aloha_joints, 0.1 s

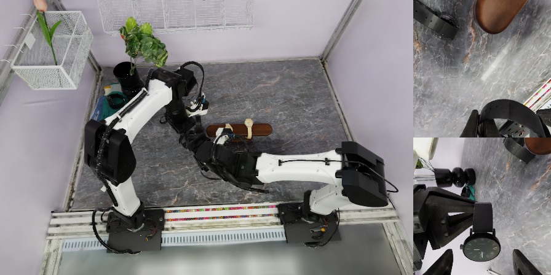R joints 72 90 54 2 28 105, 211 89 170, 67 56 -48, -35 -33 -88, 65. L joints -30 106 94 -82 9 25, 273 118 143, -14 -11 -98, -80 -57 17, 6. Camera -110 40 841, 46 0 -89, -4 -100 -2
[-0.526, 1.844, 1.642, -1.424, 0.155, 0.431, 0.07, 1.257, 1.564, 0.948, 0.042, 0.483, 1.829, 0.72]

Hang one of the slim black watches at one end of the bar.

[-0.526, 1.844, 1.642, -1.424, 0.155, 0.431, 0.00, 1.247, 1.576, 0.957, 0.036, 0.471, 1.839, 0.72]
